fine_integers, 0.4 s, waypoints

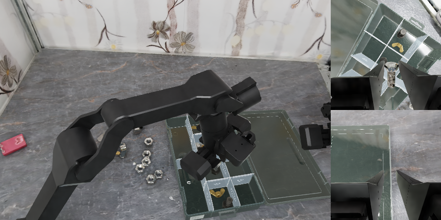R 345 -380 65, 47 24 -85, 24 -96 -14, 22. L 228 -104 102, -9 -23 -97, -75 65 -8, 23. Camera -120 2 701, 64 5 -76, 8 -100 0
34516,-37965,6483,-28335,-2868,-7528,2210,22767,-10373,10152,12115,-26948,2570,2310

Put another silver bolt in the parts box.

34525,-37982,6498,-28347,-2856,-7534,2269,22750,-10442,8124,12049,-26986,2594,1551
